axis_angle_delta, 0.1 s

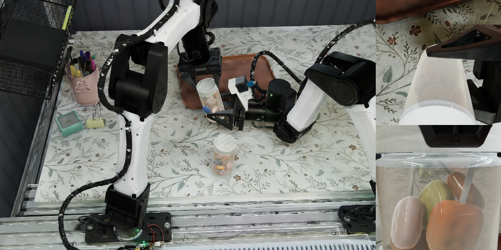R 317 84 73, 17 99 -1, 99 -17 -1, 54. L 323 105 159, -5 -23 -97, -11 -96 24, 55. Camera -399 182 861, 64 -3 -77, -4 -100 0

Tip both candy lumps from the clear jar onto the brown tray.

right position: 0.0 0.0 0.0; rotation: -0.47 -0.88 0.04 0.1; gripper: 1.3
left position: 0.0 0.0 0.3; rotation: 0.04 0.25 0.97 31.9; gripper: 1.4
